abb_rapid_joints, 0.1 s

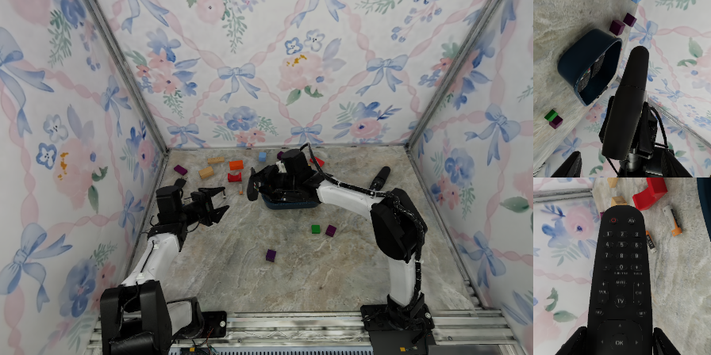R joints 38 116 86 -2 -26 83, 404 100 167, 34 81 -47, -33 -37 -87, 45. L joints 7 70 36 3 50 -97, 336 212 185, 63 -70 -33, 58 14 80, 62. Camera -118 68 882, 61 0 -80, -3 -100 -2
T_ROB_R: MoveAbsJ [38.1,115.7,86.4,-2.0,-25.5,83.2], vmax, fine, tool0;
T_ROB_R: g_MoveTo 44.8;
T_ROB_L: MoveAbsJ [6.6,70.0,36.2,3.0,50.1,-97.3], vmax, fine, tool0;
T_ROB_L: g_MoveTo 62.0;

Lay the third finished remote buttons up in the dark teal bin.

T_ROB_R: MoveAbsJ [34.0,115.3,94.6,-21.7,-33.0,65.2], vmax, fine, tool0;
T_ROB_R: g_MoveTo 0.5;
T_ROB_L: MoveAbsJ [10.2,74.1,46.4,-21.4,52.8,-88.7], vmax, fine, tool0;
T_ROB_L: g_MoveTo 61.8;
